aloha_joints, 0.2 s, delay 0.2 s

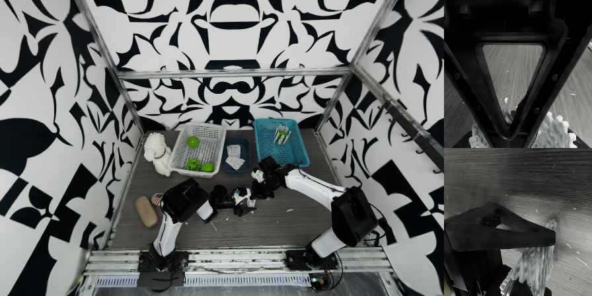R joints 30 91 61 -46 -26 31, 241 -76 91, -4 49 -87, 4 -87 -49, 0. L joints -44 120 36 72 36 7, 235 -79 57, 13 -97 -19, -99 -13 1, 69. Camera -127 63 907, 63 0 -78, -1 -100 0
[-0.776, 2.098, 0.632, 1.260, 0.637, 0.124, 0.75, 0.530, 1.592, 1.064, -0.802, -0.460, 0.549, 0.00]

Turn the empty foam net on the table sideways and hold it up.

[-0.710, 2.025, 0.521, 1.272, 0.696, 0.149, 1.00, 0.525, 1.591, 1.057, -0.797, -0.461, 0.545, 0.00]
